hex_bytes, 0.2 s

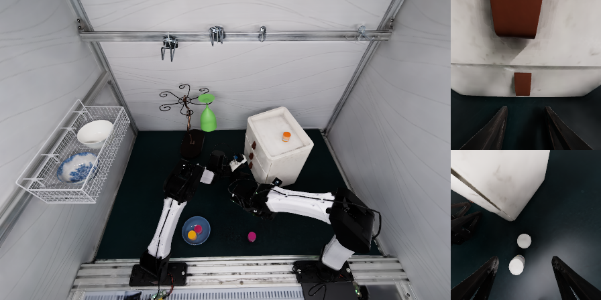R 167 789 380, 30 81 51, 77 11 -63, 80. L 103 865 588, 90 35 25, 28 -3 -96, 55. Camera 879, 0 76 64, 100 0 0

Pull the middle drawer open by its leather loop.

7F97F27EC8197F57FC19F8B28117138108057E15F7
